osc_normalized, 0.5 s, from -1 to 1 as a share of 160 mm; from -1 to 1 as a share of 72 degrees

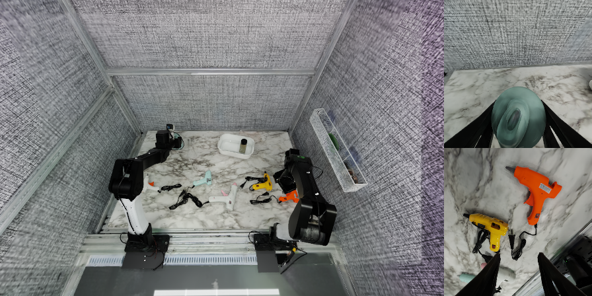R 233 -358 121, 5 0 -100, -92 -38 -5, 55. L 567 241 136, 89 -9 -45, -11 -99 0, 61. Camera -125 -48 887, 63 -1 -78, -1 -100 0

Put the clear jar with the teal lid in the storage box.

[0.158, 0.838, 0.010, 0.000, 0.000, 0.458, -0.57, 0.058, -0.781, 0.067, 0.000, -0.002, -0.168, 0.55]
